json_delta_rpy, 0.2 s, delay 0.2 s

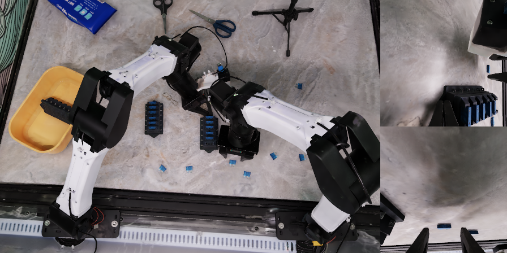R 181 -100 22, -29 4 -96, -20 -98 2, 37. L 306 -31 18, -44 -57 -69, -81 -9 58, 0. Camera -2 -5 845, 31 3 -95, 1 -100 -3

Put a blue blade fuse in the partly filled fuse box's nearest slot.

{"right": {"position": {"x": 0.7, "y": -0.2, "z": -1.3}, "grip": 0.41}}
